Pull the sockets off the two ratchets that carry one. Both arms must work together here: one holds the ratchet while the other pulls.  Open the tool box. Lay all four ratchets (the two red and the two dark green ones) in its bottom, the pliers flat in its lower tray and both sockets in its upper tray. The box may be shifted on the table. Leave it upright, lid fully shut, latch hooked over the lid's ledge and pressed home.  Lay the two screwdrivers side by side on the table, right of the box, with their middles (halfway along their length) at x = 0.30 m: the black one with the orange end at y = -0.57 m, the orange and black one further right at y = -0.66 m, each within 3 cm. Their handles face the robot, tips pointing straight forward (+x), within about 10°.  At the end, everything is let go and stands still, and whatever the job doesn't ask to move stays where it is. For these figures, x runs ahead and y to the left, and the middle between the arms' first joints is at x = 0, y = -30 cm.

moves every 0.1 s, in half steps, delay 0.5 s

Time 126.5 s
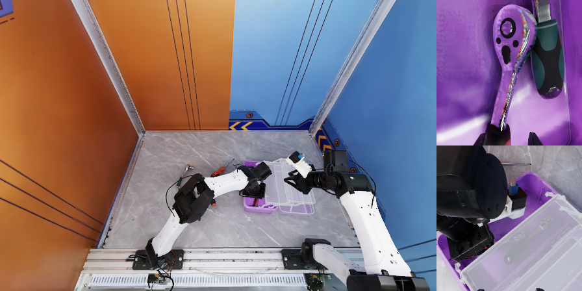C549 R574662344449571549570500572035 L554713346536593509590468470029

L464436503507474517500
L461402505509472517500
L465372505513474515500
L466360499513478515500
L436386493515482515500
L403418486515484517500
L361464481515486517500
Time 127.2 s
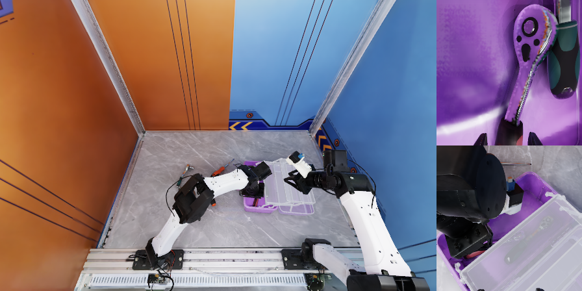C549 R574662344449571549570500572035 L551712347530595512593473476029

L345488483519488516500
L342502491523490510500
L353500508528490504500
L363496513532492501500
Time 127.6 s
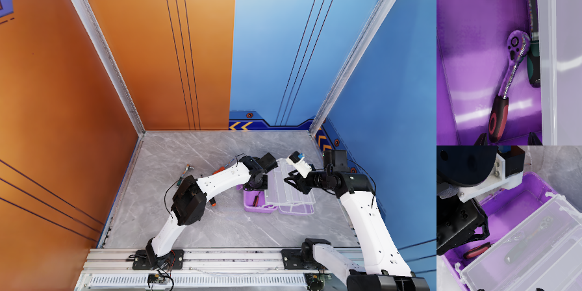C549 R574662344449571549570500572035 L548694348525595521596479481029

L366496513532494501500
L365500509532496501500
L363502509532496503500
L361504507532498505500
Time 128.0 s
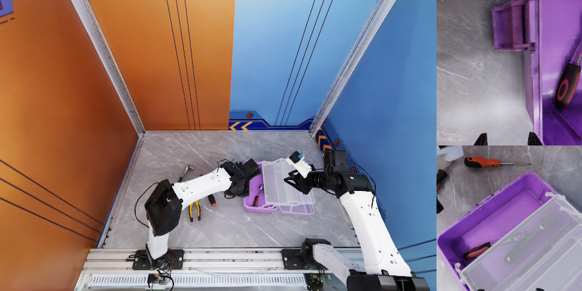C549 R574662344449571549570500572035 L523694341514596526598490485029

L361506505532498505500
L359508505530498506500
L359510503529500508500
L367508501527500510500
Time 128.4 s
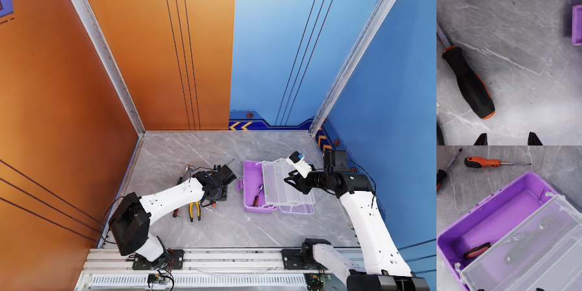C549 R574662344449571549570500572035 L500695340511592537599493488029

L378510498525504510500
L406510498519508510500
L428512498515510507500
L468508501512514505500
